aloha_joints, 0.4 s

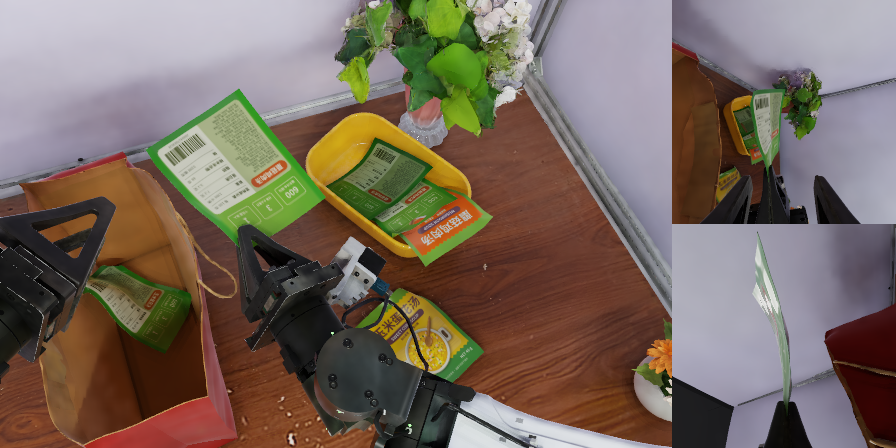R joints 49 95 61 39 35 114, 393 8 308, 97 25 3, -9 45 -89, 2. L joints -15 81 89 -28 27 -58, 393 121 398, 69 -65 -32, -6 -49 87, 46. Camera 154 -3 774, 44 -14 -89, -31 -95 -1
[-0.261, 1.410, 1.554, -0.491, 0.465, -1.007, 0.49, 0.859, 1.663, 1.071, 0.677, 0.612, 1.998, 0.02]

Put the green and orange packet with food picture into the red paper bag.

[-0.247, 1.379, 1.533, -0.398, 0.521, -1.039, 0.50, 0.948, 1.743, 1.219, 0.808, 0.731, 1.991, 0.00]
